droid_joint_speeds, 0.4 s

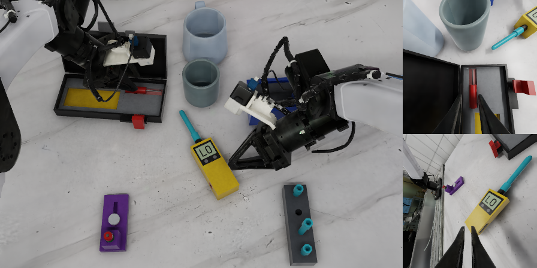R joints 18 114 72 -44 -58 -36, 297 -57 72, -24 81 -53, 73 -21 -65, 10. L joints -8 143 123 -63 34 87, 492 146 41, 2 -58 -81, -99 8 -8, 27. Camera 10 -4 703, 47 1 -88, 0 -100 -1

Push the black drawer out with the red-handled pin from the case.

[0.00, 0.00, 0.00, 0.01, 0.00, 0.00, 0.90, 0.00, 0.02, -0.04, 0.05, 0.01, 0.00, 0.72]
